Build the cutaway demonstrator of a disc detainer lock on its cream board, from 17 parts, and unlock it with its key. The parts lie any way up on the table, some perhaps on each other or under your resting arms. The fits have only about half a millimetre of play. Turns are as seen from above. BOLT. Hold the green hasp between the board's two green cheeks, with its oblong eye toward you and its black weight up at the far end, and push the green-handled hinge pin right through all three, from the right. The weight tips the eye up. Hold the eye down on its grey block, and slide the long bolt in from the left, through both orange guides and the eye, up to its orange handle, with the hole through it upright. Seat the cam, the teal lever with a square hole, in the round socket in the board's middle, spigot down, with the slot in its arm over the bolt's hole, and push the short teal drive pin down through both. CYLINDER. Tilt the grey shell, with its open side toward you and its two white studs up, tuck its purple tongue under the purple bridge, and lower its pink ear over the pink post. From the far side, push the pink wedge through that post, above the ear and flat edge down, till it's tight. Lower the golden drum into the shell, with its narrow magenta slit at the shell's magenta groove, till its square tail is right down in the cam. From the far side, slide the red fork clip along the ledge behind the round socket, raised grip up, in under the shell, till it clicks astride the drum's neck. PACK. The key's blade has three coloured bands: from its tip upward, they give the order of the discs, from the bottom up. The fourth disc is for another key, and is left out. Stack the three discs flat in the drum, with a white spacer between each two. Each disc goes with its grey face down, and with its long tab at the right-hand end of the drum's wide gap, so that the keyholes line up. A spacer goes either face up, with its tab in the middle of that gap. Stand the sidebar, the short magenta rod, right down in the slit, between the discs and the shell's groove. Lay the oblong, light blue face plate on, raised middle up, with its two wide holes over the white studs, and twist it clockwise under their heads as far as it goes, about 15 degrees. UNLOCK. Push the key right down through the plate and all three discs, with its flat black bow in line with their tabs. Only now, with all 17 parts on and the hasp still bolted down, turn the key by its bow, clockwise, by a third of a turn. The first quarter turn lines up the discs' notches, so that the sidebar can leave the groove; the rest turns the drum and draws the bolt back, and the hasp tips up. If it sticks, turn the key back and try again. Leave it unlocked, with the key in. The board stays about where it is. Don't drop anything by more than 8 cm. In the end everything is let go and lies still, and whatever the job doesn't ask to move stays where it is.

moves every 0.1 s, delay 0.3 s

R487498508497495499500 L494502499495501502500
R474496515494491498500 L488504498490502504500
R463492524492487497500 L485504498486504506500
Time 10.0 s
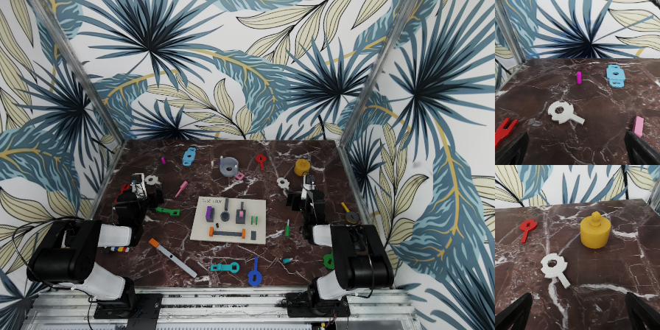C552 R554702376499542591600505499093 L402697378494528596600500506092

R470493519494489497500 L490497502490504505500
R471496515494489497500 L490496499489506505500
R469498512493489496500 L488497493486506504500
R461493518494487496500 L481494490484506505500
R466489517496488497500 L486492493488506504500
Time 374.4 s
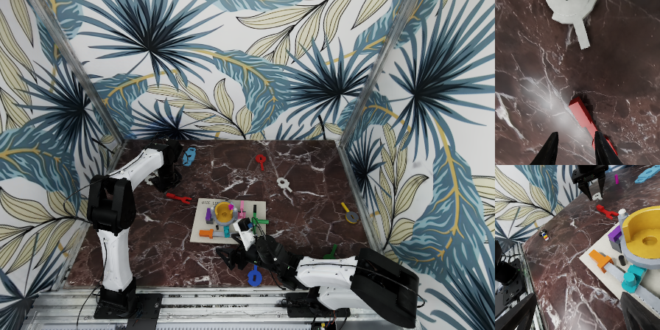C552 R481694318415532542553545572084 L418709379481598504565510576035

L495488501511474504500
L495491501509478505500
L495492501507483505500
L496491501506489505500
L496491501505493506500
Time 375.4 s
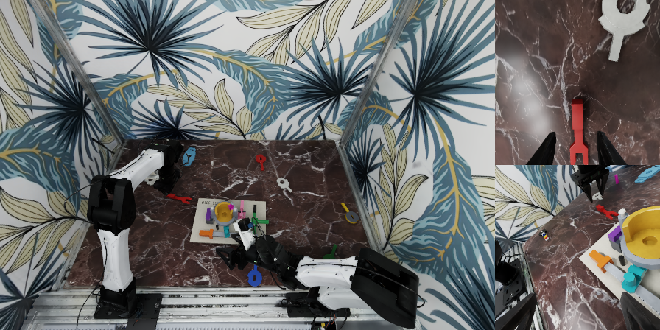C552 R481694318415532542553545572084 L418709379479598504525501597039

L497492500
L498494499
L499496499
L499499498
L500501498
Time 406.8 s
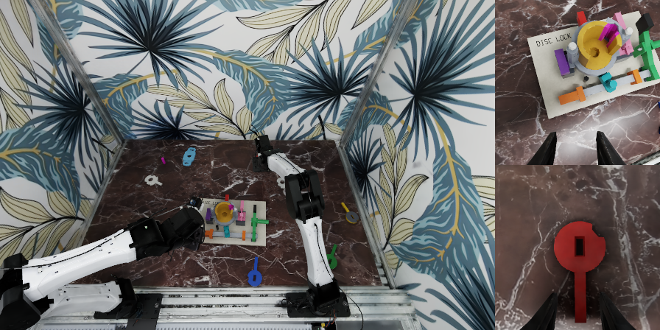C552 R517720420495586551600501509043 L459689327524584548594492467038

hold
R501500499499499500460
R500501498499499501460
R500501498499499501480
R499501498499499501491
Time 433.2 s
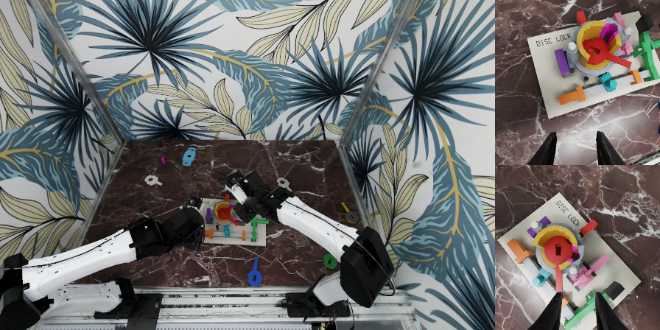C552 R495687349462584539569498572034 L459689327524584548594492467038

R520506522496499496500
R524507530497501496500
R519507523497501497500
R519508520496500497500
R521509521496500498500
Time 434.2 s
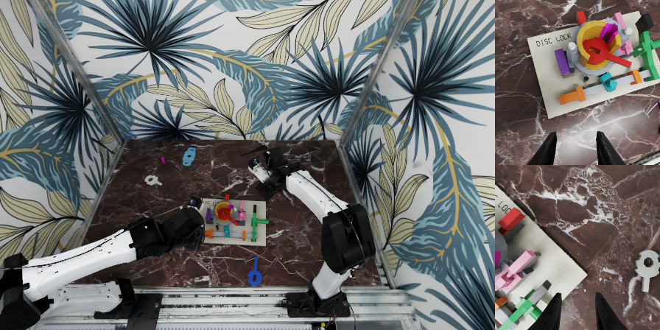C552 R517694370475591534575496566034 L459689327524584548594492467038

R525511517496501499500
R525512514496500499500
R526511513496500500500
R529512515496500500500
R526511512496501500500
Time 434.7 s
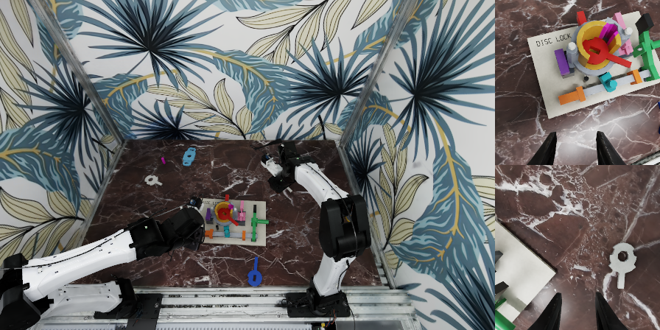C552 R529698379478592532578496563034 L459689327524584548594492467038

R522512508496500500500
R516511505496500500500
R515511505496500501500
R514510505496501501500
R512509504496501501500
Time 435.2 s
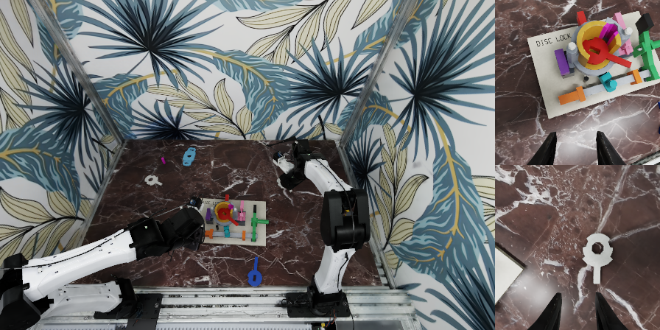C552 R540702384480593531580497560034 L459689327524584548594492467038

R508507503497500501500
R506506502497500501500
R505506502497500501500
R505506502497500501500
R505507502497500501500
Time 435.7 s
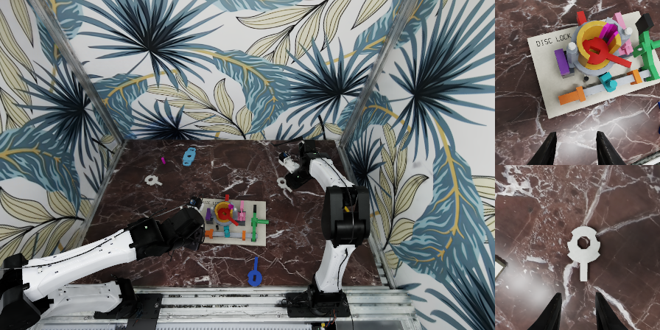C552 R546705386481593530581498559034 L459689327524584548594492467038

R504506502497500501500
R502505501
R500503501
R498503500
R498503500
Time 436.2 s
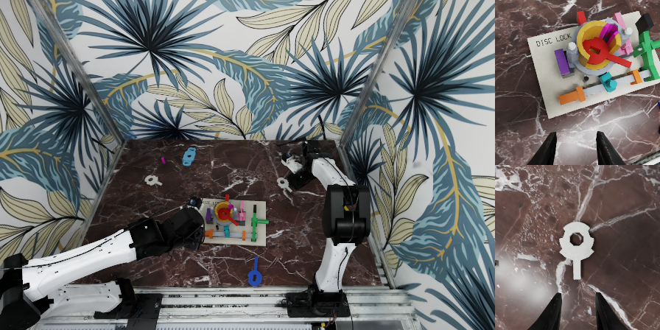C552 R549706386481594529582498558034 L459689327524584548594492467038

R498503500
R498503500
R498502500
R499502498
R499501498
hold
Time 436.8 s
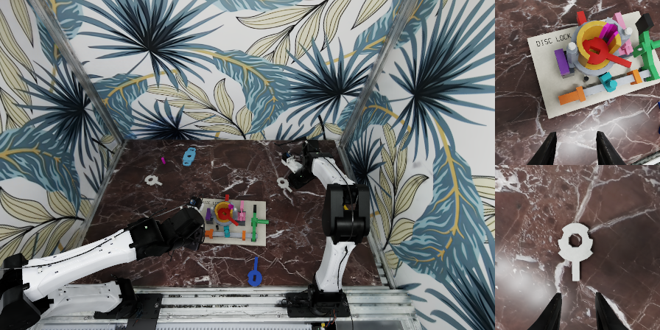C552 R549706387481594529581499558034 L459689327524584548594492467038

hold
hold
hold
hold
R498504498499500500510
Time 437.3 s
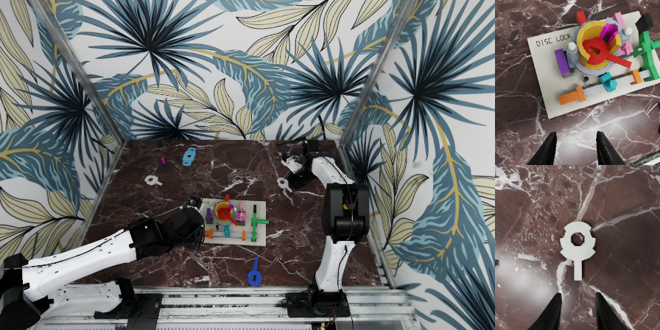C552 R549707386480594527581500558034 L459689327524584548594492467038

R495508496499500500510
R494521499499500500505
R493531501
R494538501
R494531501500500501500
R493522503
R492515505
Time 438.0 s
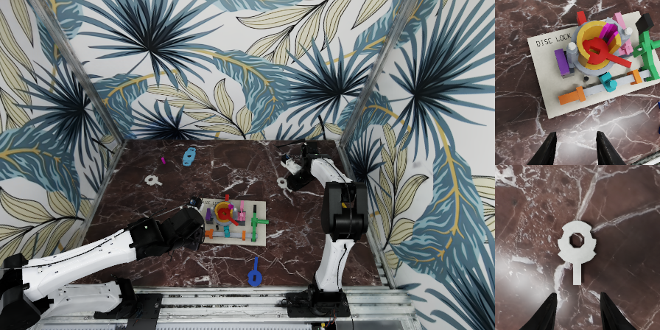C552 R549712387480594526581501558043 L459689327524584548594492467038

R492516503
R491517500
R492517497499501500500
R495508501
R498501503501501500500
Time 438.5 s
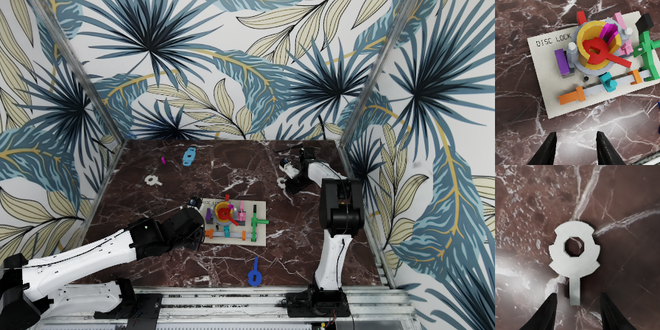C552 R548719388480594527581500559043 L459689327524584548594492467038

R499499503
R499499502
R499499502
R499499502
R499499502
R499499502
R499499502
R499499502
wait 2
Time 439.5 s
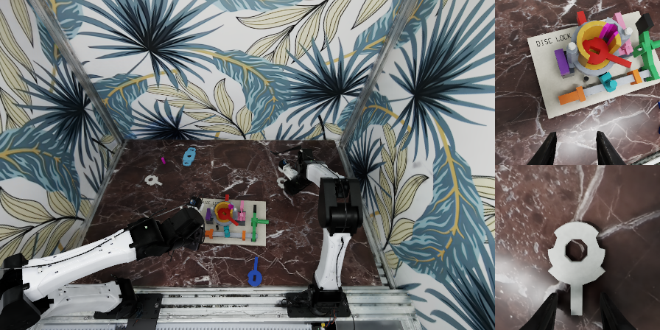C552 R547721389480594527581501559043 L459689327524584548594492467038

hold
hold
R500497502501500499460 L507509506499506495500
R500495505502500499460 L514519513497512489500
R501495505501500499479 L514529519497518484500
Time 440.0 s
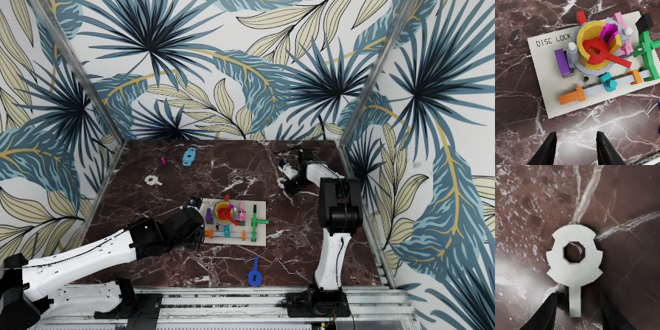C552 R547721389480594528582501558043 L459689327524584548594492467038

R501495505501500499491 L515532521498523481500
R501496504501500499491 L514526520503527478500
R502499500500500499491 L514518520509528476500
R501486495498500499491 L511508516513527477500
R499472490497499499491 L509500512516526479500
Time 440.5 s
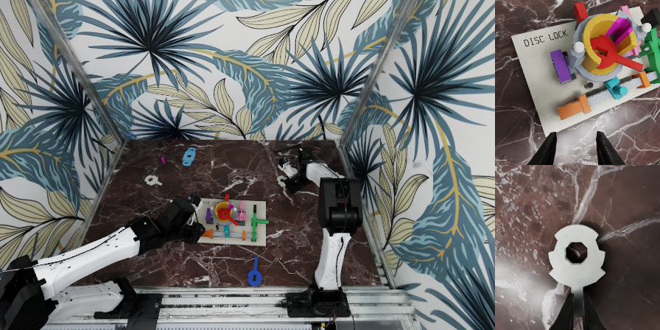C552 R547720391480593530582500558010 L458700333537583541590479461038

R499462488496499499491 L509494509517523481500
R489455487496502500491 L506492505518521483500
R481452487496506500491 L502493502518519485500
R473454486494508501491 L499493500518518486500
R481468487494507501491 L502492498514514489500
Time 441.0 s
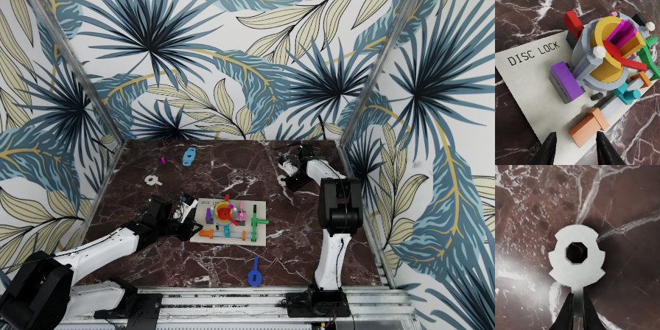C552 R546715389480594526582501558010 L455706340562569538574466442038

R481474484494509501491 L501493496513512491500
R479477480493510500491 L497494495513510492500
R470472480493511500491 L491498494512508493500
R475472486496508500491 L494498494510507495500
R476478484496509500491 L501496494508507496500
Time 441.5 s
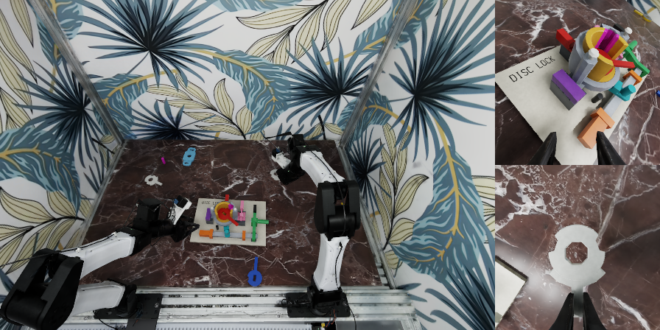C552 R537703387480596522585505552010 L452706341574555539562468429038

R477487480493511499491 L505495494505506496500
R470489477491512498491 L505496494503505497500
R476488483494509499491 L504498494502504497500
R477491482494509499491 L504498494502504498500
R479496478492510497491 L503498495502503498500
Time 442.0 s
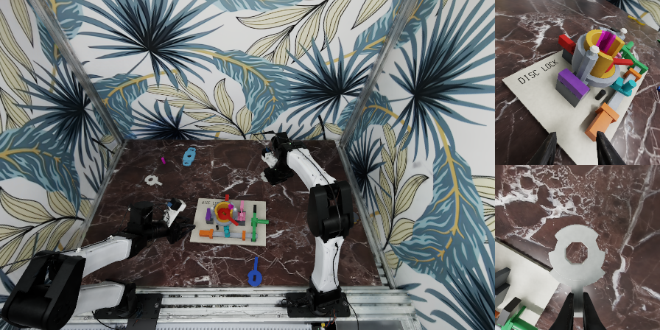C552 R524698381482597516589509544010 L449706341576550541560471425038

R474494474492511497491 L502498497501502498500
R478495480494509497491 L501498499
R479496477494509497491
R481496476493511495491
R477495473493512495491
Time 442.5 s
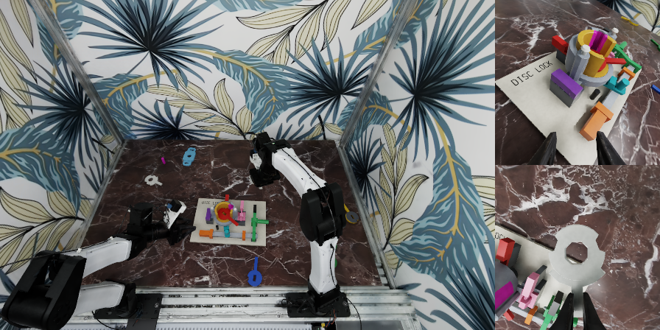C552 R510694374484598512592511536010 L450706340579548539556471423038

R482496478495509495491
R484497475495510495491
R486497473495511494491
R482494470495512493491
R485495475496509494491
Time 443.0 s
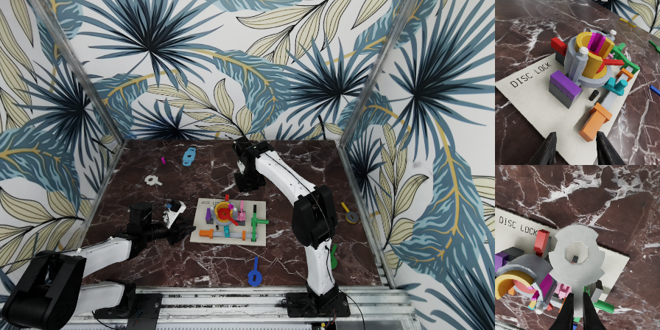C552 R498691366486599508595511528010 L450706340579547539556471422038

R487495474496510494491
R490496472496511493491
R487495467497512491491
R490496474497509493491
R492497475498508493491
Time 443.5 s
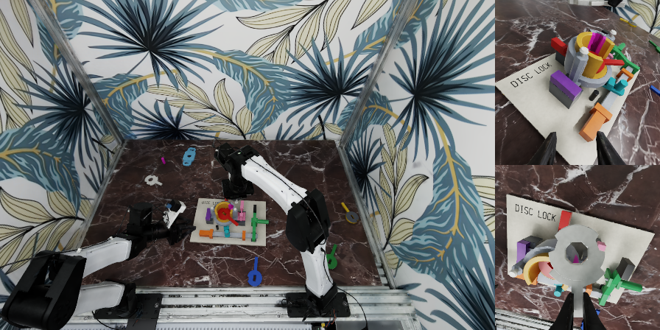C552 R489688355490599505598509518010 L450706340579547539556471422038

R495499478499507494491
R495498479499506494491
R493498480500504495491
R495497484500503495491
R500499490500503495491
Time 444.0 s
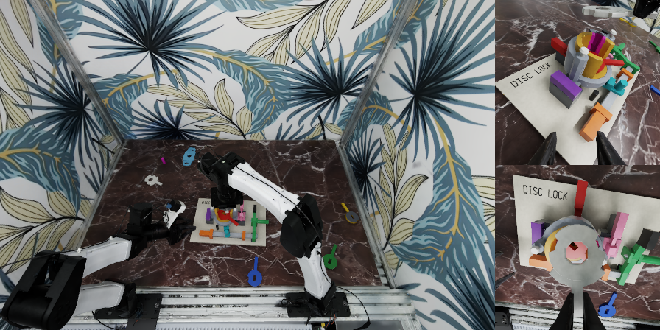C552 R481686344495600504599505511010 L450706340579547539556471422038

R504504496500503495491
R507508501500503495491
R509511503500502495491
R508514504500501495491
R508516504500501495491
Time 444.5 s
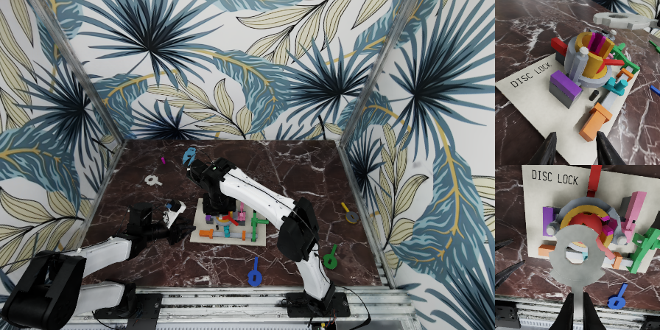C552 R476685339495600504600505509010 L450706340579547539556471422038

R508516505501501496491
R508514505501501496491
R509510504501501496491
R508505505501501497491
R509505504501501496491
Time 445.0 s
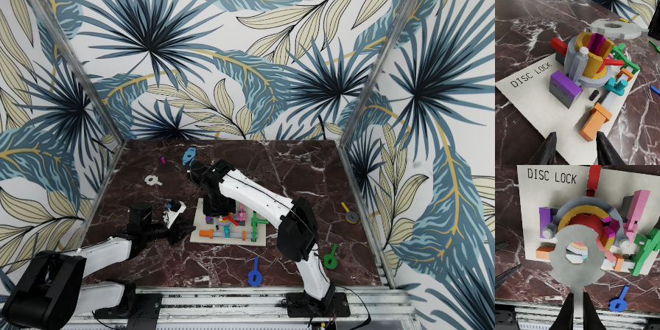C552 R476688339496600503600504508010 L450706340579547539556471422038

R509505503500501496491
R509505503500501496491
R508504502500501496491
R507504501500500497491
R505503500
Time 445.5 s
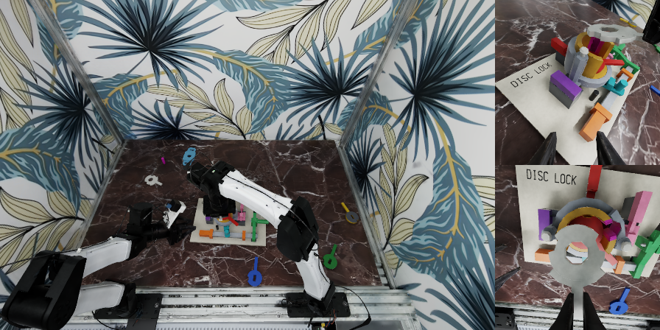C552 R476689339496600504600503508010 L450706340579547539556471422038

R504502500
hold
hold
hold
hold
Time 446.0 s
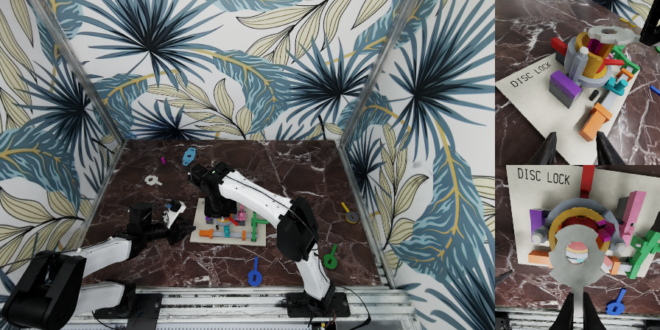C552 R478690340499600504600501508010 L450706340579547539556471422038

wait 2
R499504502
R498508503499500500491
R498509503
R498507502
R498502501501499502491
R498500500501499503491
R499499500501499503491
R498498502503499503491
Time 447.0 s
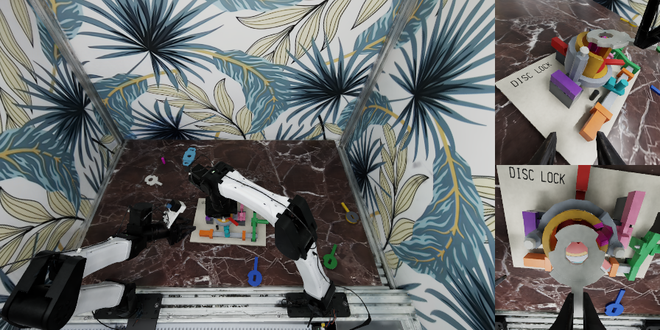C552 R479692340501600503600499507010 L450706340579547539556471422038

R497498505504499503491
R497500504503499503491
R497501503502499502491
R498502502
R499501502
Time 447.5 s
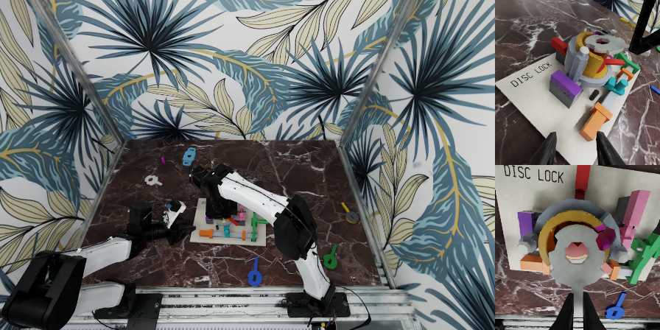C552 R479694340501600503600499507010 L450706340579547539556471422038

hold
hold
hold
hold
R499498501
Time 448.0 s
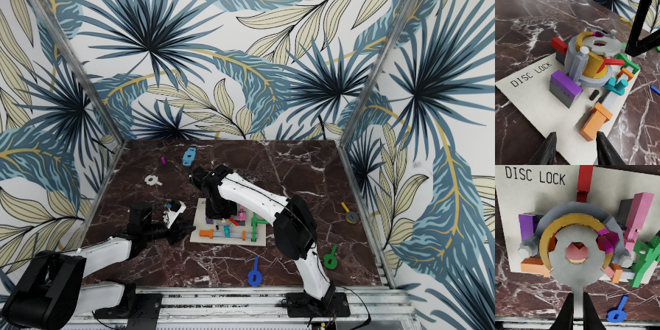C552 R478695341501600504600499507010 L450706340579547539556471422038

R499497501
R499496501
R500496500
R500496500
R500496500
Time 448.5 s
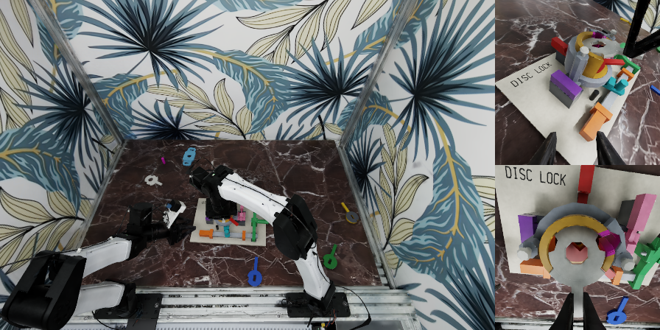C552 R478696341501600504600499508010 L450706340579547539556471422038

R500496500
R500496500
R500498500
hold
hold
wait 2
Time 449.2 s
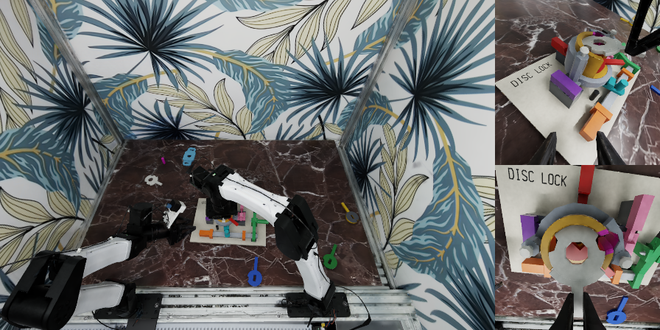C552 R478695341500600505600500508010 L450706340579547539556471422038

R499498499
R498495497501500501491
R497494496
R496496498504500502491
R495500501507501502491
R495502501506501501491
R494504501507501501491
R494506501508501501491
R495507500509501501491
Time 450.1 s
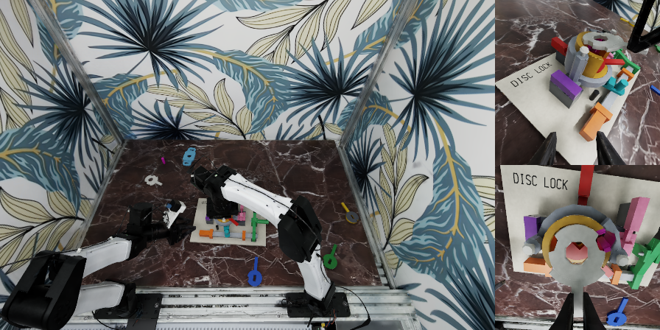C552 R479694341498600508600501508010 L450706340579547539556471422038

R495506501509502502491
R495505501509502502491
R495504501509502502491
R495504501509502501491
R495505501509502501491
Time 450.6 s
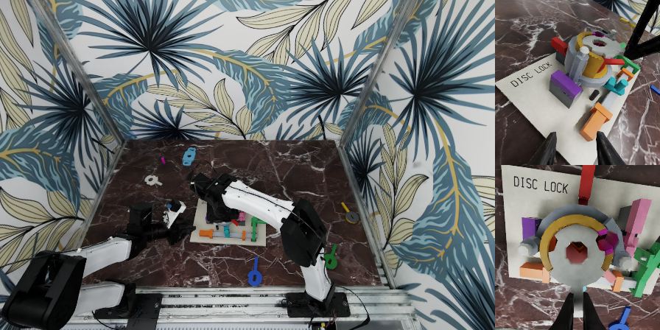C552 R479697341498599516600501509010 L450706340579547539556471422038

R495505501509502501491
R495505500509502502491
R495504500509502502491
R495504500509502502491
R495505499508502502491
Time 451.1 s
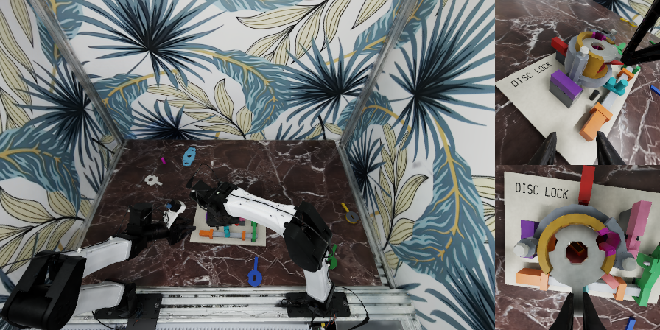C552 R479699340497597525600501509010 L450706340579547539556471422038

R495507498507502502491
R495508498505501501491
R496508498503501500491
R496509498
R497510497500501499491
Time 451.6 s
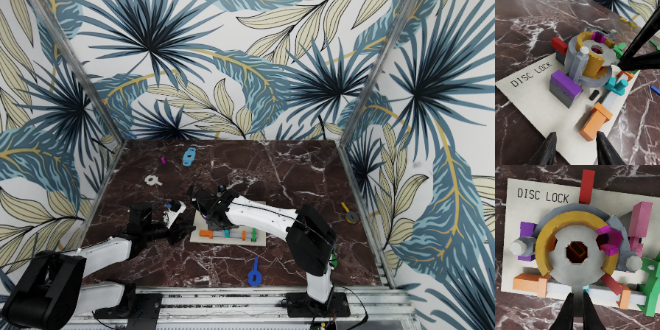C552 R479702340496594534600501509010 L450706340579547539556471422038

R497512496
R498513496499501498491
R498514496
R499512498
R500510500
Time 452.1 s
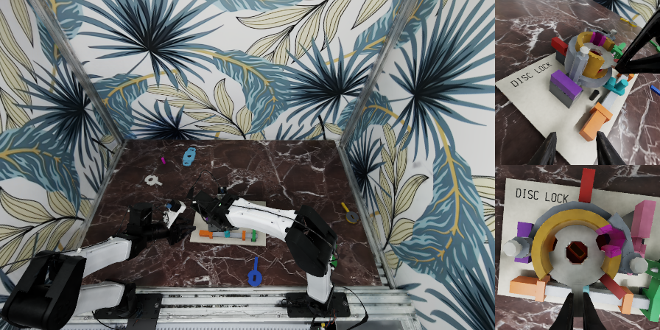C552 R479703340495593535600502509010 L450706340579547539556471422038

R500510500
R499509500
R499510499
R499510499
R499510499
R499510500
R499509500
R500506500
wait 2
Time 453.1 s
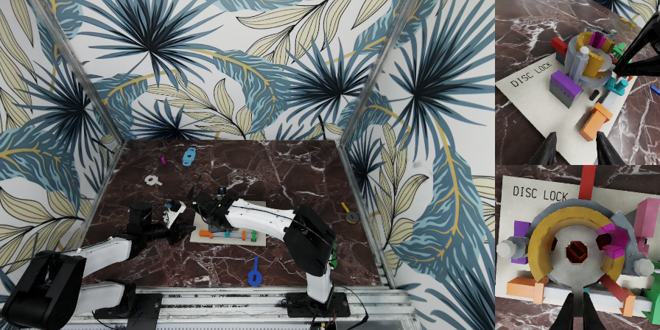C552 R479705340496594535600501509010 L450706340579547539556471422038

hold
R496498502501501500526
R493494504502500502526
R499475494501500500520
R506454483500499499500
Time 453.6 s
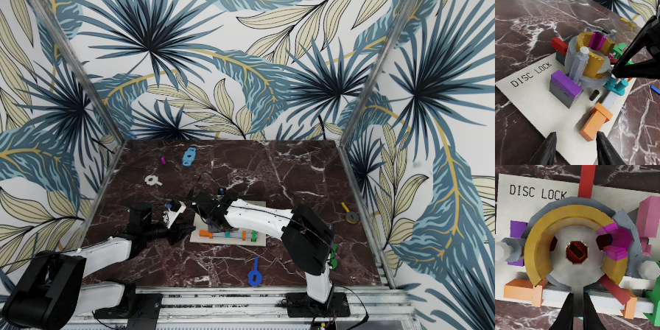C552 R479706340497594535600500508013 L450706340579547539556471422038

R517439495500496496500
R529431509501492493500
R537443522500490490500
R543459528499489487500
R541474524498488485500
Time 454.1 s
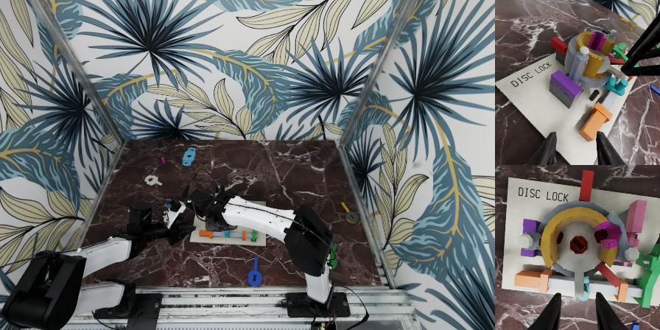C552 R479697339499594534600497509035 L450706340579547539556471422038

R539483521497487485500
R537489522497486486500
R539493525496487487500
R528494517497489490500
R527499514496489491507
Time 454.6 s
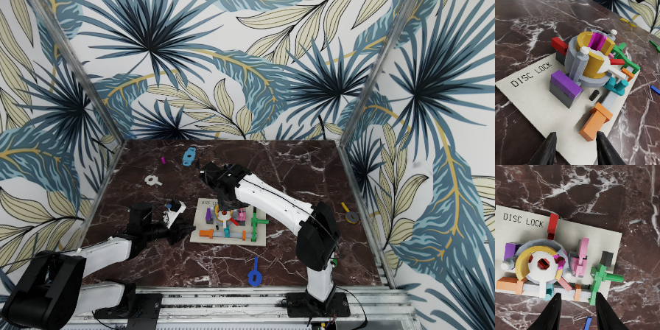C552 R492683351508594534598485517035 L450706340579547539556471422038

R530504513495489490507
R536510514493489489500
R533510512494491490500
R534510512494491490505
R534510514494489491505
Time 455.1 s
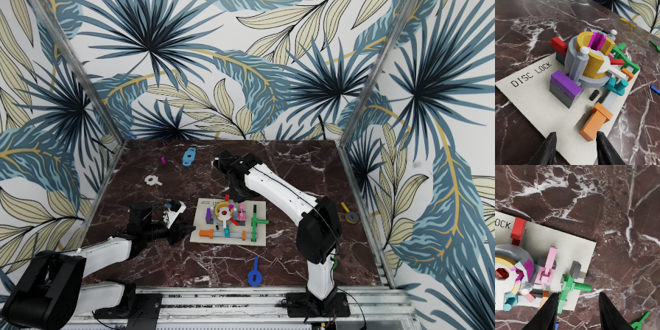C552 R504684359517594531593475526041 L450706340579547539556471422038

R537510517493489491500
R542511517492489490500
R543511515492489490500
R542510512492488491500
R529507507493489494500
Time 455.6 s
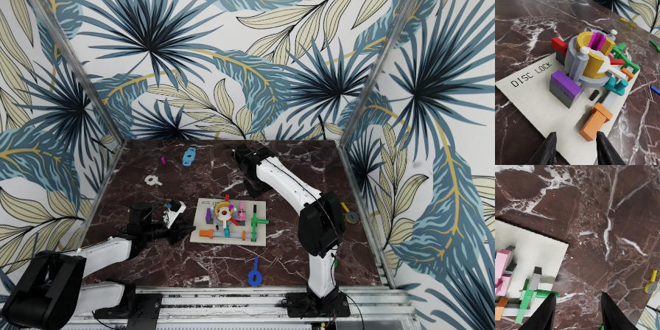C552 R518688366526593525588467534045 L450706340579547539556471422038

R529507506492489494508
R532508505491489494508
R539510506490489494505
R531507504492491495500
R532508501491491495505
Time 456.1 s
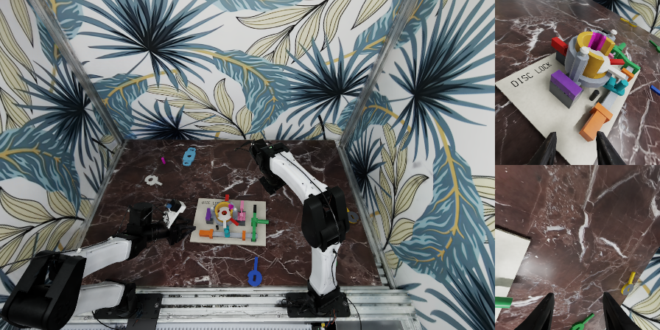C552 R533691371533593519581462544051 L450706340579547539556471422038

R534509500490490496500
R540511499488489495500
R532509498491491496500
R532509497490491497500
R533508495489490497500
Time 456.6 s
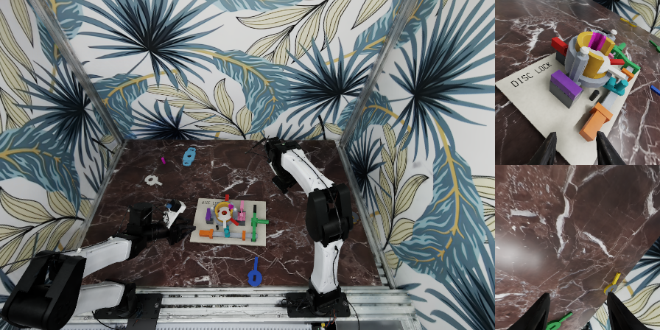C552 R547694374537592513575462553057 L450706340579547539556471422038

R539509495488489497500
R531508495490492498500
R532509492489491499508
R532509491488490499508
R538510489486489499505
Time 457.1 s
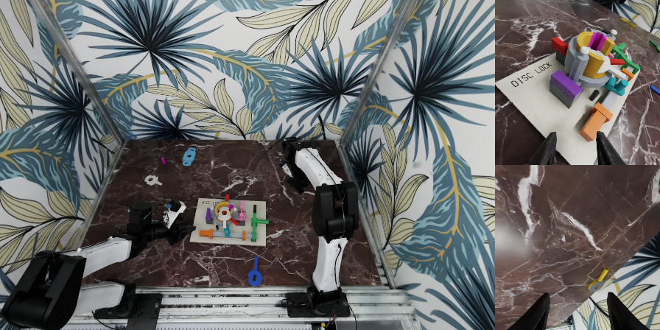C552 R562697374541591505570465562057 L450706340579547539556471422038

R530509490489492500500
R530509488488491500505
R530509486487490501500
R536510483485489501500
R529509485488491501500
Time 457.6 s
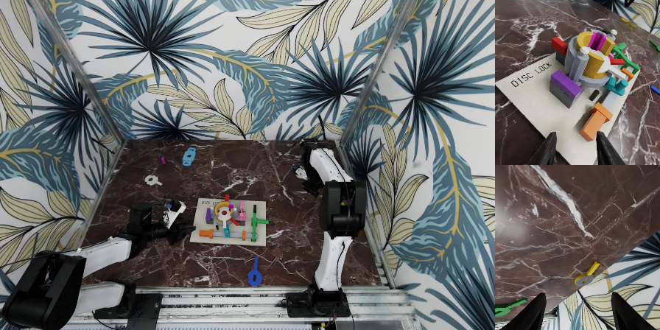C552 R576699372543590496566471569066 L450706340579547539556471422038

R529509483488491502500
R529509482487490503500
R531509480486490504500
R527509482488492503500
R521508482489493503508
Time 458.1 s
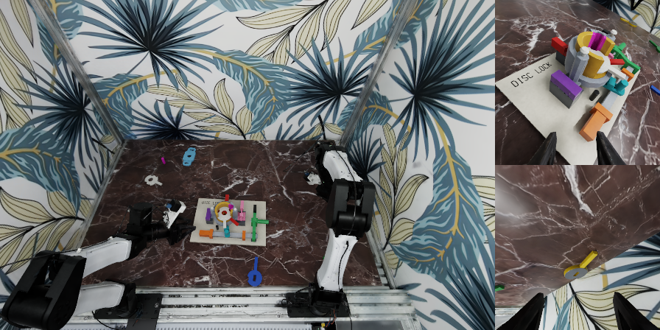C552 R589702368544589488561480577069 L450706340579547539556471422038

R515506484491494504508
R513506485492495504505
R512506485493496504500
R510506486493497504500
R507505487494497503500
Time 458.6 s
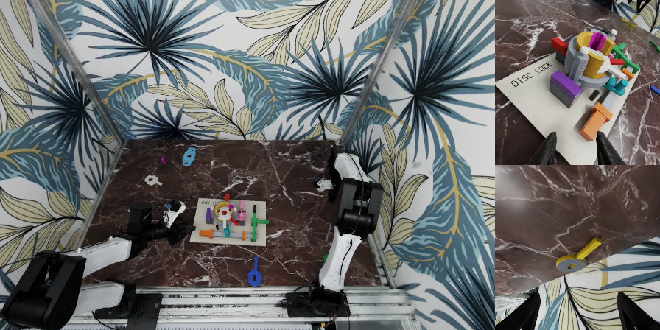C552 R599704363543588481557489581077 L450706340579547539556471422038

R506505489494497503500
R506504489495497503500
R506504489495498503500
R505503489495498503500
R503503490496498503500
